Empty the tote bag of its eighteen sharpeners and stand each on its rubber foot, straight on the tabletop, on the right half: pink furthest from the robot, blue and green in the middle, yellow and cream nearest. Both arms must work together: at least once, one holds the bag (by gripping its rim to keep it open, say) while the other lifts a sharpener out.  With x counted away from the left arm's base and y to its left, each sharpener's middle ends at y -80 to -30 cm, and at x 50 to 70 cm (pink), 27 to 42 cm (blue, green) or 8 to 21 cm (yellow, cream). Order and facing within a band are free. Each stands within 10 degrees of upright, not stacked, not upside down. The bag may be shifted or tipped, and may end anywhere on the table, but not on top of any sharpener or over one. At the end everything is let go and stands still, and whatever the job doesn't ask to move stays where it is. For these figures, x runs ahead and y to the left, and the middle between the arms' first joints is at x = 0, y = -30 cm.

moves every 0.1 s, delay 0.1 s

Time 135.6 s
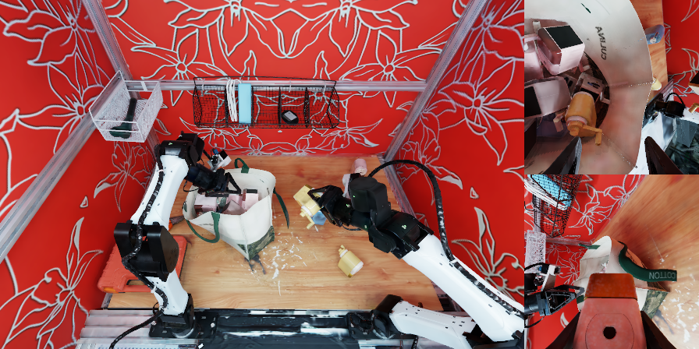C549 R533644353447550568555582483048 L471657364566575504573437474057

R544527498488503482490 L491533491491506518500
R543530497487503482490 L490531490491505517500
R541532497487503483490 L490528490491504515500
R541536495485502483490 L492523490492504512500
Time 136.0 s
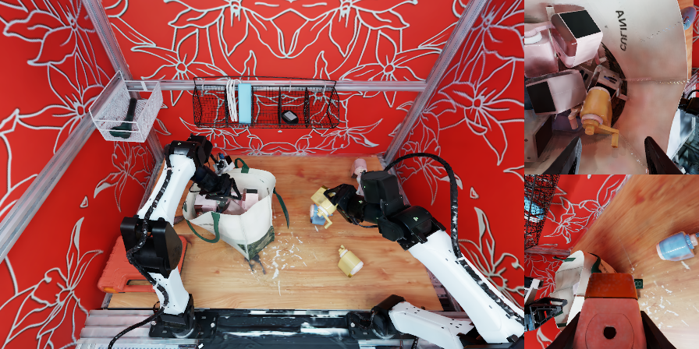C549 R547649356459562567564572473048 L470664363555584500580447473057

R541536493484501483490 L493519490492503508500
R541534493484501484490 L494516490492502506500
R540535490484500484490 L495515490492502505500
R540536487483499485490 L496515490492502504500
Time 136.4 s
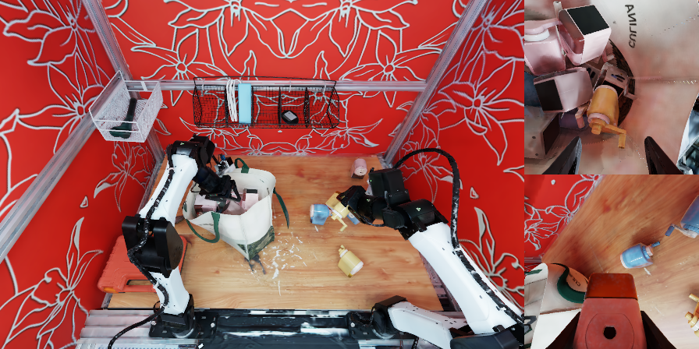C549 R560657357472574562572558463048 L469666363551586499583451472057

R538535485482499486490 L496514490492502504500
R537537481481498487490 L497512491493502503500
R536537478479497488490 L498508493495502502500
R534536476480497489490 L499503495497501501500
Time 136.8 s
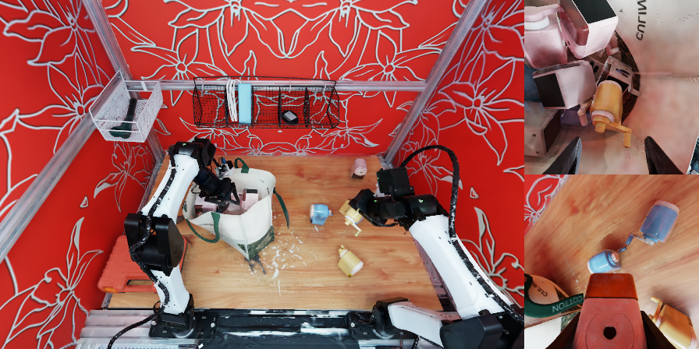C549 R572665357483584552578544455048 L468669362548587495584452473057

R533538472478496490490 L500501497
R532540468476495490490
R529540466476495491490
R527542460474494493490
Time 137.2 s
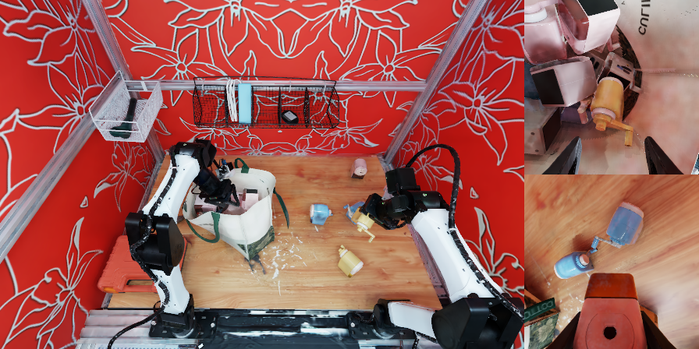C549 R582672355490591541582531451048 L468669361548588493584452473057

R527543454472494494490
R523540454473494495490
R520539450471493496490
R519538446470492497490
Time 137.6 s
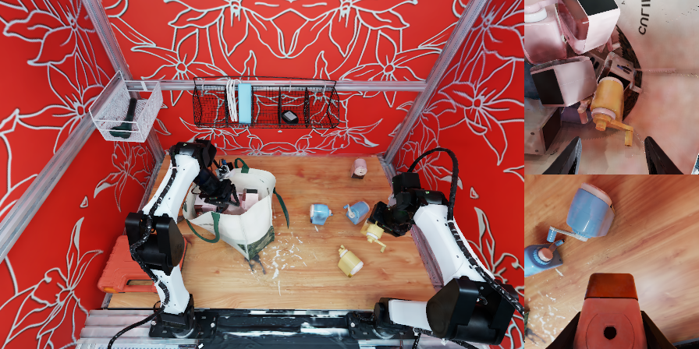C549 R590681349494596526585519451048 L468669361548588493584452473057

R515533448472493498490
R513532443471492500490
R511531438469490501490
R507526444472492502490
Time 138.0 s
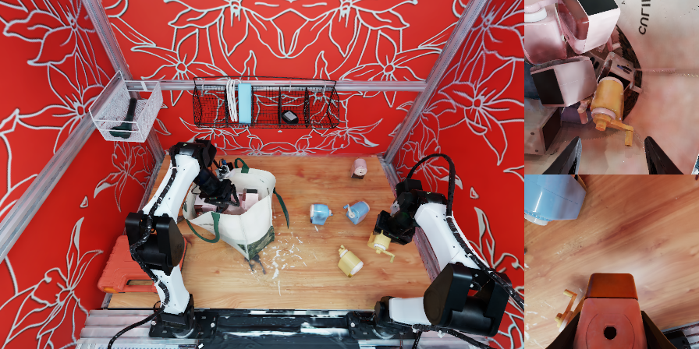C549 R596689343495599511588509454048 L468669361548588493584452473057

R504528447474493503490
R500528452477494503490
R499530457480496503490
R497529464483497502490
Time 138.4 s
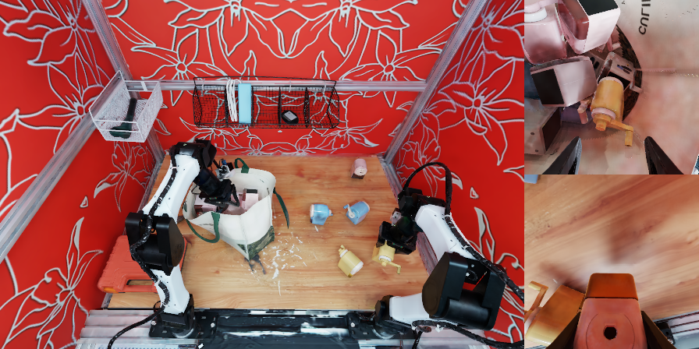C549 R599696335494600497591504458048 L468669361548588493584452473057

R497519471486498501490
R497512473488499501490
R497507473488499501490
R496506471487500502490
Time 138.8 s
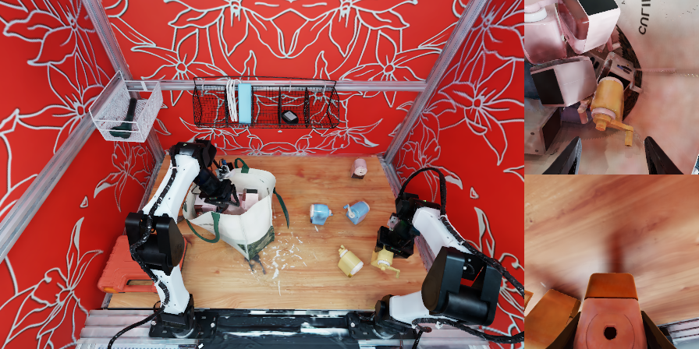C549 R599701334494600495591504459048 L468669361548588493584452473057

R495509469486500502490
R495513468486500502490
R496516471487500502490
R497517476489500501490
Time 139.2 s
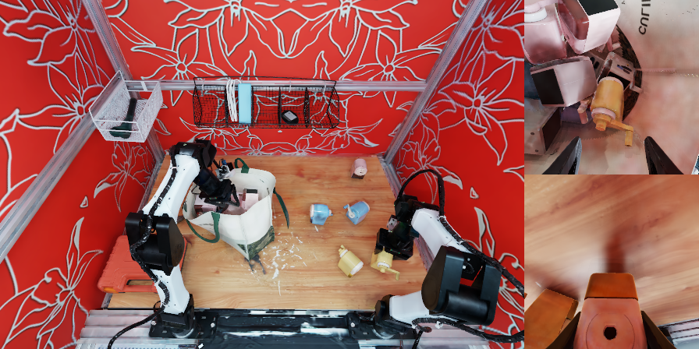C549 R599703333494600493591503460048 L468669361548588493584452473057

R497514478490500501490
R497511479490500501490
R497507479490500501520
R497505479490500501520
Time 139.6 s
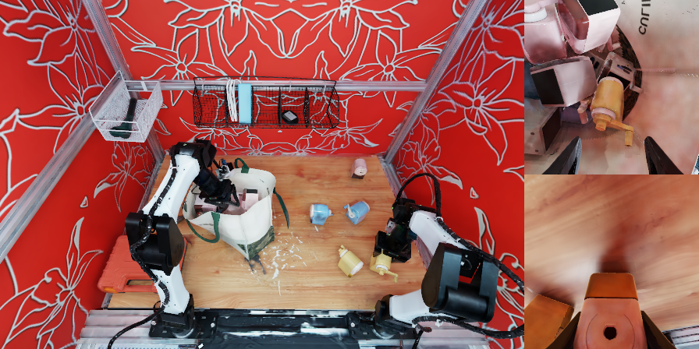C549 R599706332494599492592502460048 L468669361548588493584452473057

R496504477490500502518
R496504477490500502500
R496504477490500502500
R496504476490500502500
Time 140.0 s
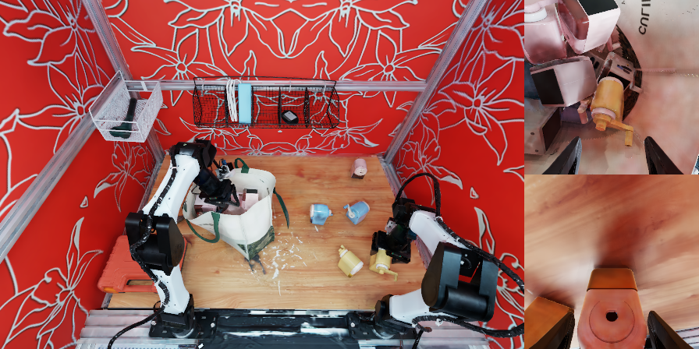C549 R599706332494600492592502460066 L468669361548588493584452473057

R497497479490501501500
R497490484492500501500
R499478490494500501500
R500468497497500500500
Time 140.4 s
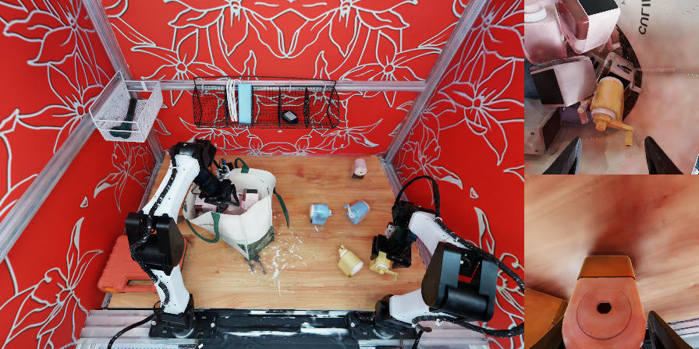C549 R598706328493599486592501460066 L468669361548588493584452473057

R501462500
R500465497
R499469494
R498473493497501501500
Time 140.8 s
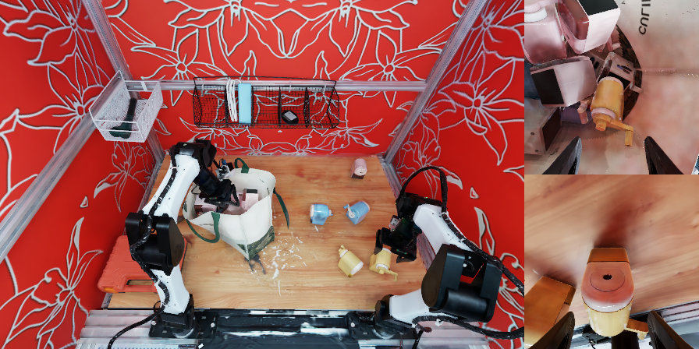C549 R599698330493599486592501460066 L468669361548588493584452473057

R498479493
R499481494
R499483494
R499482496
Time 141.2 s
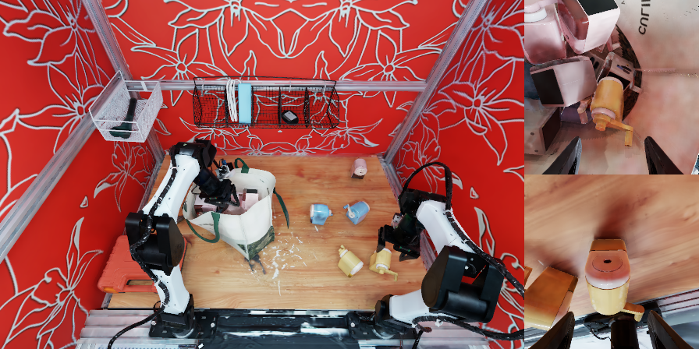C549 R599693330493598484592500460066 L468669361548588493584452473057

R499483497
R499483497
R499483497
R499486497
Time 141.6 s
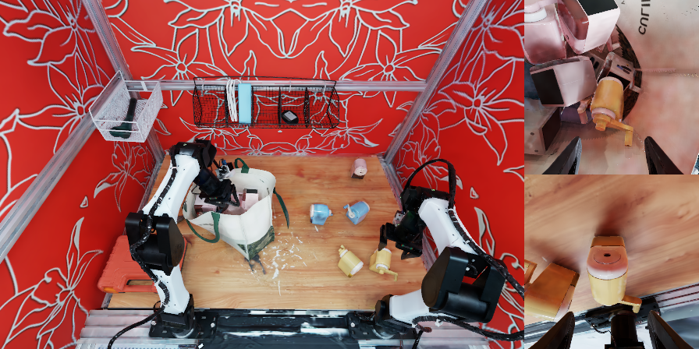C549 R599690330493598484592500460066 L468669361548588493584452473057

R498490496
R498492496
R498493496
R499493497
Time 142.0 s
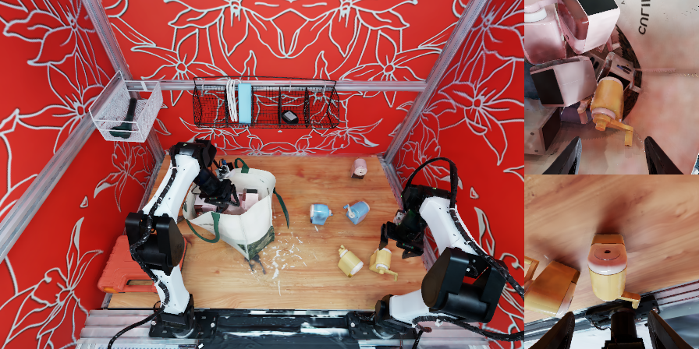C549 R599689330493598484592500460066 L468669361548588493584452473057

R499493497
R499493498
R499495499
R500497499
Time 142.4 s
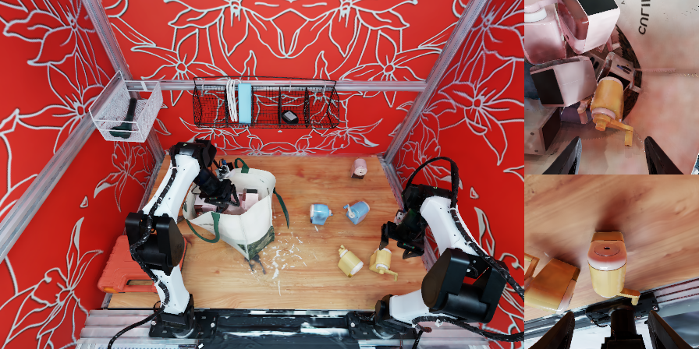C549 R599687329492598483592500460066 L468669361548588493584452473057

hold
hold
hold
hold
L500504499497497502523
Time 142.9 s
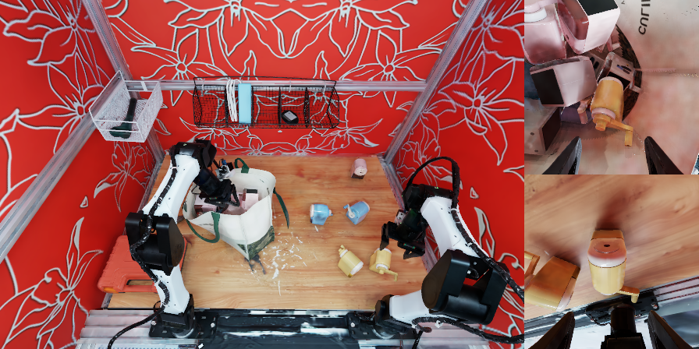C549 R599687329492598483591500460066 L468669361548588493584452473057

L501509497493494503523
L502516495488491505513
L502522494485489506500
L502525494485490506500
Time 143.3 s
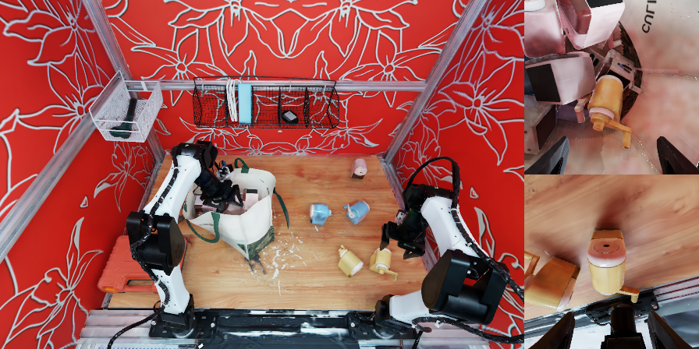C549 R599687329492598483591500460066 L469671360547588490585452481079

L501524494487492506500
L501523494491495505500
L502522495494498505500
L503525494496499504500
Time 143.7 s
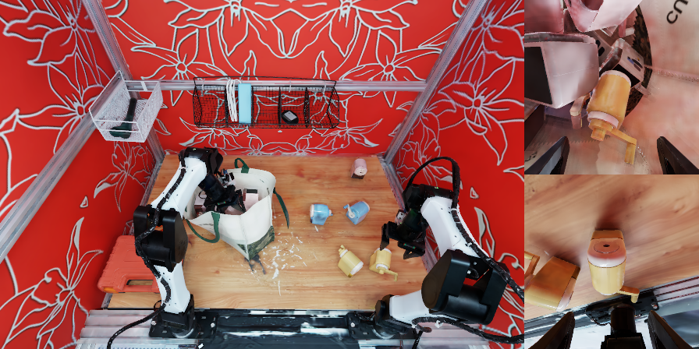C549 R599687329492598483591500460066 L470678357545587481588453493079

L504525495499499503500
L503520497
L503514500503499502500
L504508503505500502500
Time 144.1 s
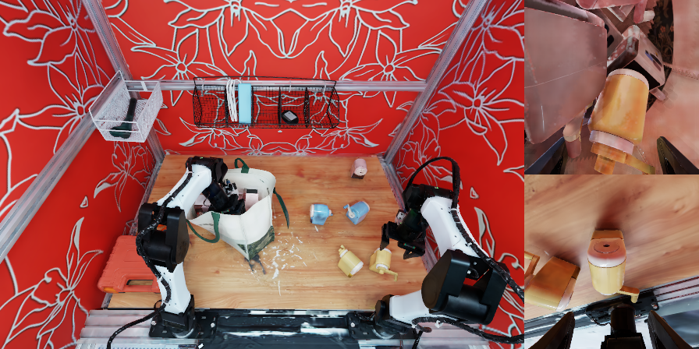C549 R599687329492598483591500460066 L472686353544586476589454497079

L504507501505500502500
L503505500504500501500
L501501501504500501500
L501500502504499501500
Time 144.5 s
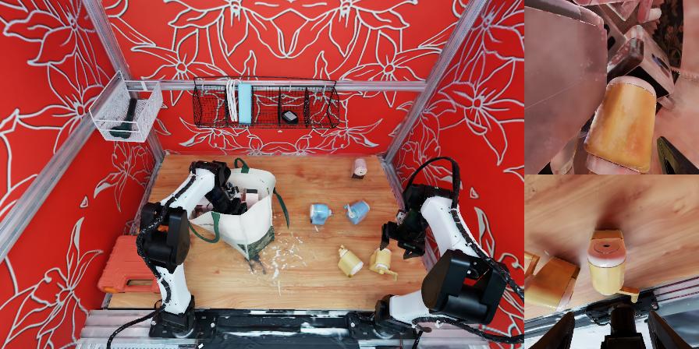C549 R599687329492598483591500460066 L474690353543587476589454496079

L502501501504500501500
L502503499504500501500
L502502499504500501500
L501501499503500501500
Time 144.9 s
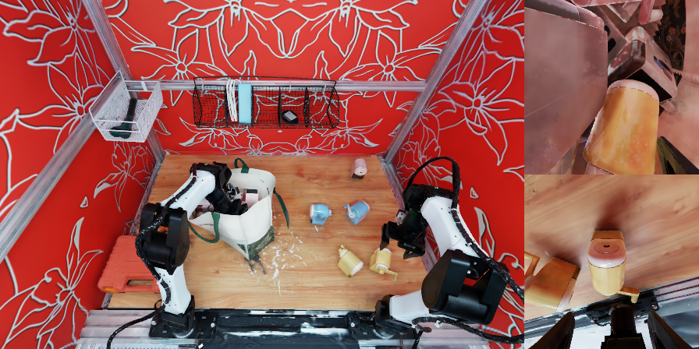C549 R599687329492598483591500460066 L474691353544587478589454496079

hold
hold
hold
hold
hold
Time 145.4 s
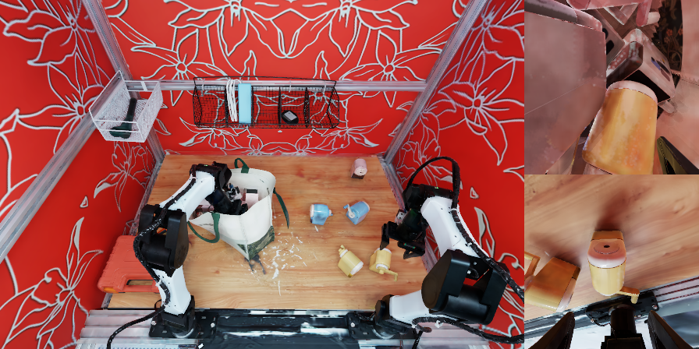C549 R599687329492598483591500459066 L474691353544588479589454495079

hold
hold
hold
hold
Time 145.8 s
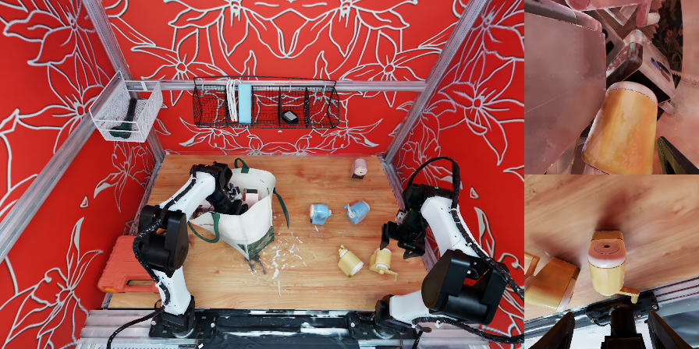C549 R599687329492598483591500459066 L474691353543588480589455494079

L500500499499500501460
L500500499499500500460
L499499500500500500460
L497500501500500501460
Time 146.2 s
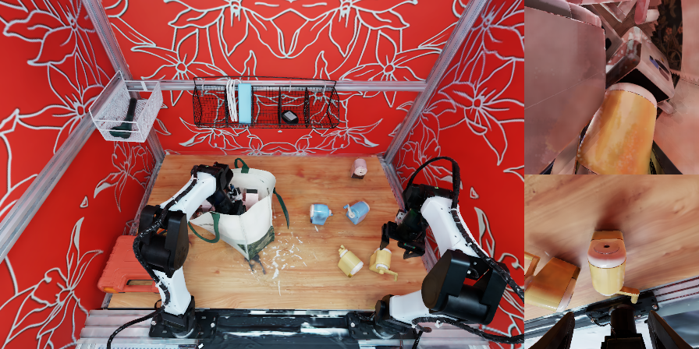C549 R599687329492598483591500459066 L475691352543588479589455495056

L497500501500500501460
L497500501500500501460
L497500501
L498500501
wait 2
L501493506
L504487510
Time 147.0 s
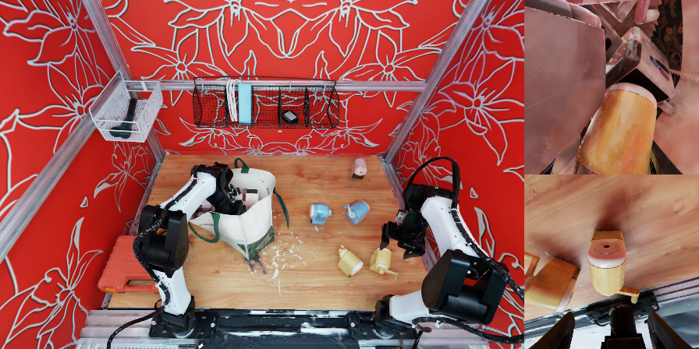C549 R599687329492598483591500459066 L475691352543588479589455495056

L506481515
L509477518
L508481516503499496490
L508488511503499496490
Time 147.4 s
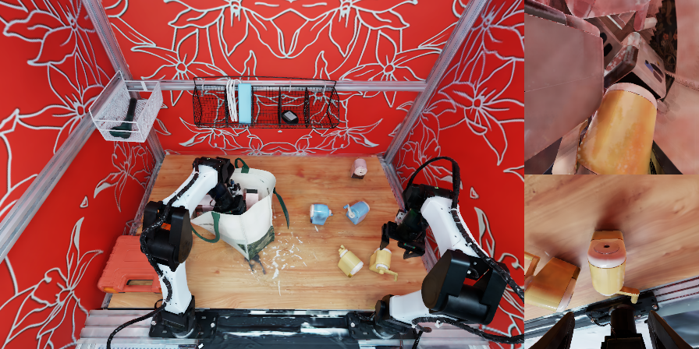C549 R599687329492598483591500459066 L475687355540589477591458496056

L507494504502499496490
L506495503501499496490
L507495504502500496490
L507495504502500496490
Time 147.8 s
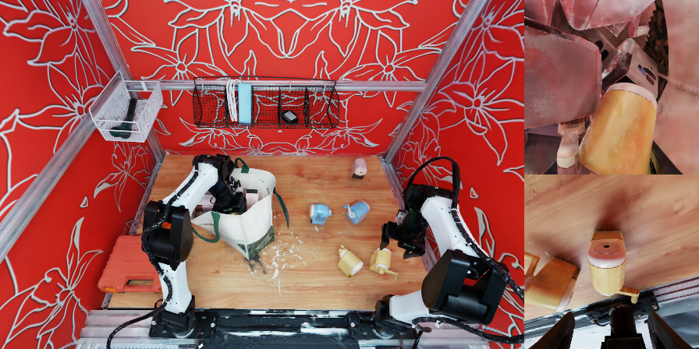C549 R599687329493598483591500459066 L475686356540589478591458496056

L506495504502500496490
L506495504502499496490
L506496503501500496490
L505496503501500497490
L503497503
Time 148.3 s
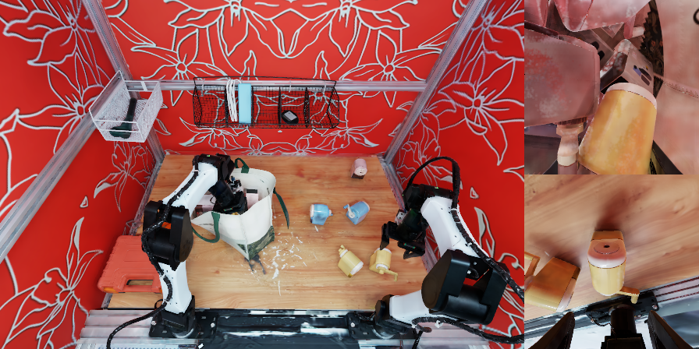C549 R599687329493598483591500459066 L476685357542588478590456496056

L502499502
hold
hold
hold
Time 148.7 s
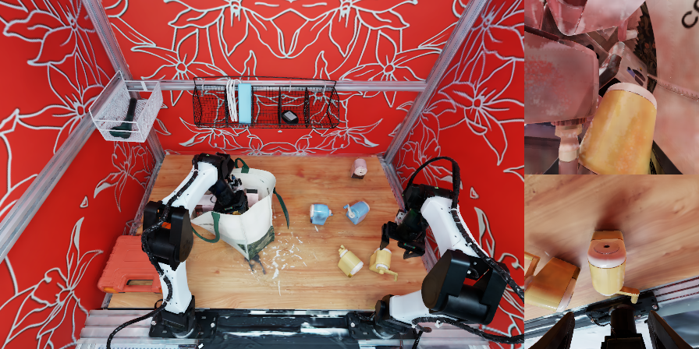C549 R599687329493598483591500459066 L477684357543588479589455496056

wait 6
L497493505505499501490
L496486511509499501490
L493473518516499501490
L491461523521498501490
L489451523526498502490
L489443522529498502490
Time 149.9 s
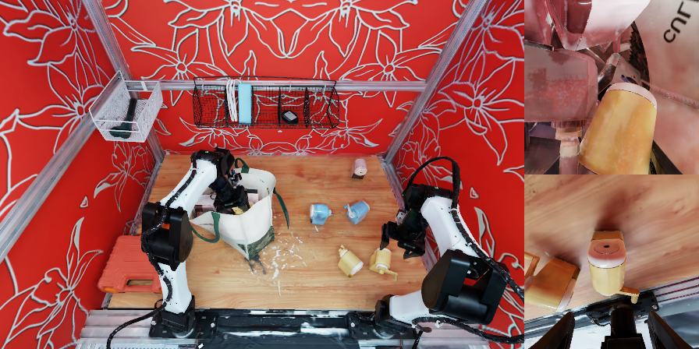C549 R599687329493598483591500459066 L477680361543589487589456492056

L489438519530497502490
L490437517531497502490
L494437512531498501490
L497437508532499501490
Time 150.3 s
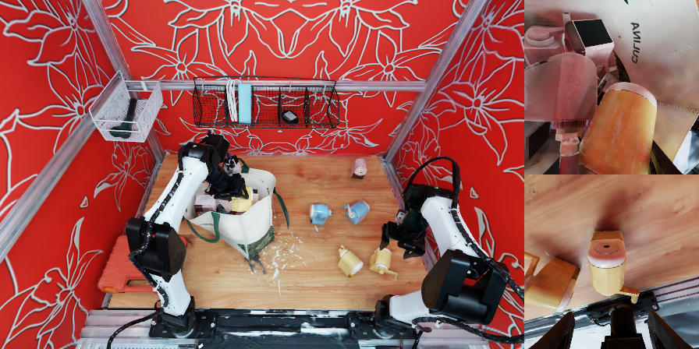C549 R599687329493598483591500459066 L475664366543590510590460482056

L504436501533501501490
L510435496534503500490
L519439489533505498490
L525444485533507496490
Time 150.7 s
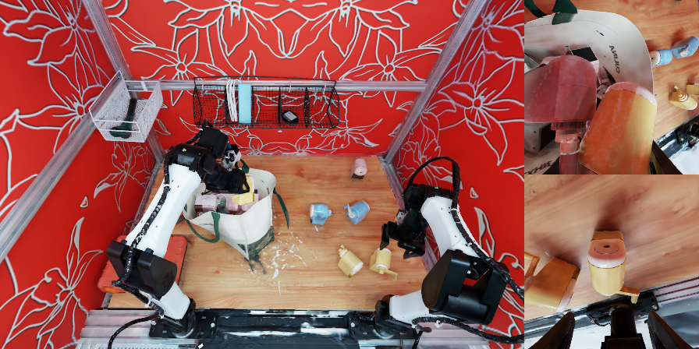C549 R599687329493598483591500459066 L477649363543585530589466469056

L529461483528508496490
L531475484523508496490
L527483491520507496490
L528489494518506495490
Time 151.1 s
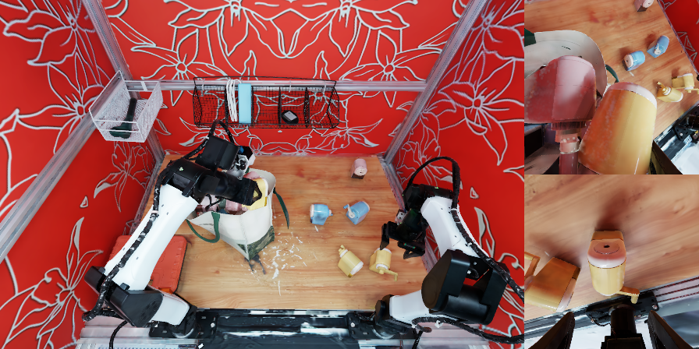C549 R599687329493598483591500459066 L488641352550578538582471451056

L529491494517506494490
L528490494517506494490
L529491494516507493490
L530495493515507492490
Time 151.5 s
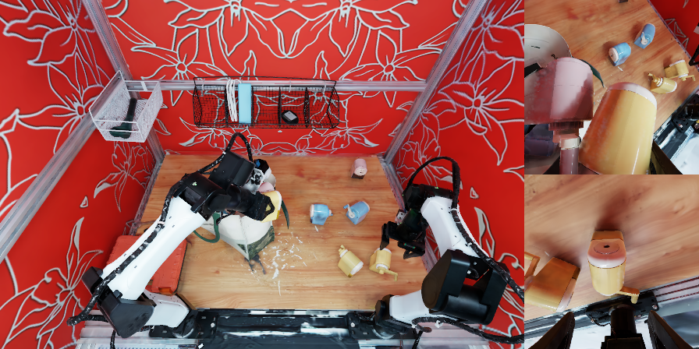C549 R599687329493598483591500459066 L497646345554576535576474441056

L529499493513506493490
L529505492511506494490
L529507493511505494490
L528509493511505493490
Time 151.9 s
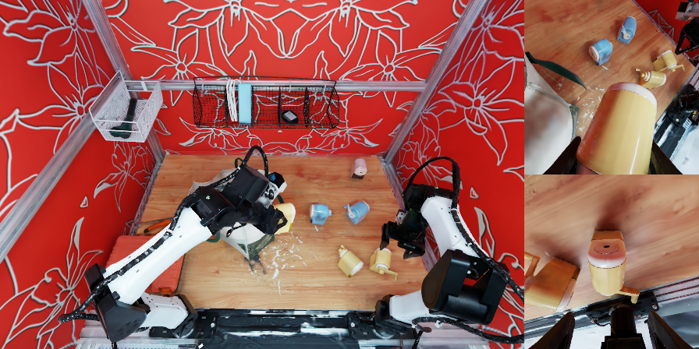C549 R599687329493598483591500459066 L507651338559574531568475431056

L528510492510505493490
L528509493510505492490
L530509493510505492490
L522501500510502492490
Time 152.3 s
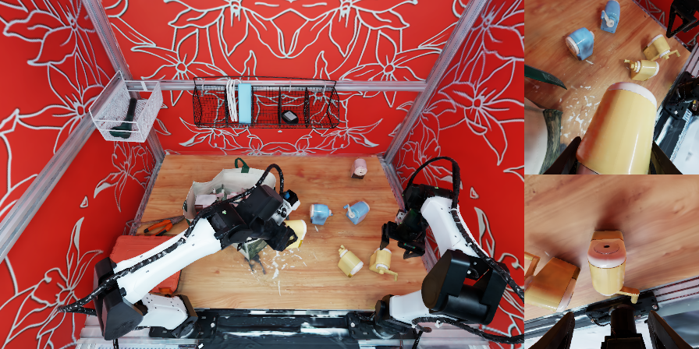C549 R599687329493598483591500459066 L514661331562574525560476424056

L522504500509502492490
L524509500509502492490
L528519494508503493490
L523512498507502494490
